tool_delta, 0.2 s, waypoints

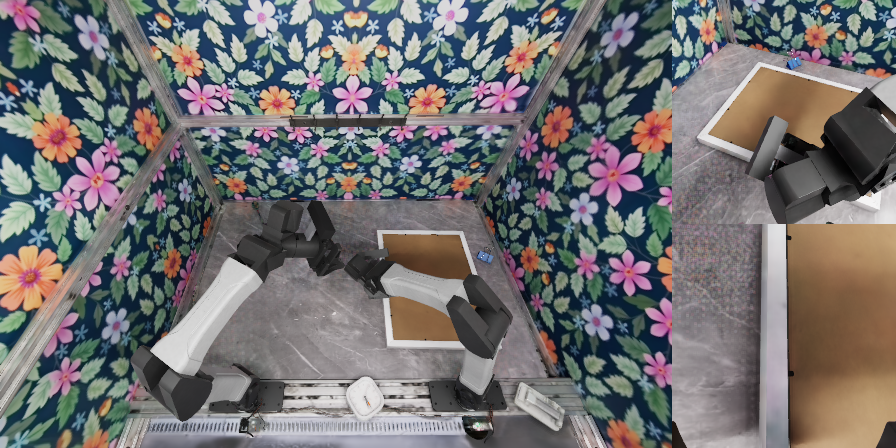R 156 859 393, 30 80 52, 94 -33 -3, 41. L -7 610 378, 82 49 31, 36 -2 -93, 58. Camera 903, -1 78 63, 100 1 0

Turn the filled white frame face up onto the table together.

R499498501498500499499 L500500500500500500500
